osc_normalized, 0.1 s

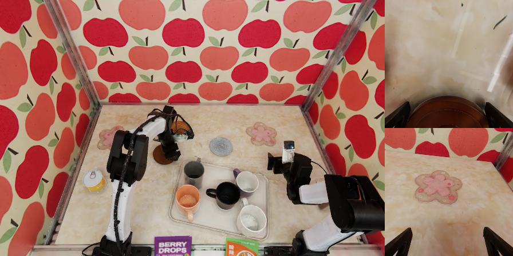R 380 -318 73, 92 -3 -39, 1 -99 11, 92. L 432 148 14, 6 -20 -98, -95 -30 1, 92. Camera -129 82 879, 63 -2 -78, -1 -100 2

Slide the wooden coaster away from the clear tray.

[0.000, 0.000, 0.000, 0.000, 0.000, 0.000, -1.00, -0.037, 0.077, 0.003, 0.000, 0.000, 0.000, -1.00]
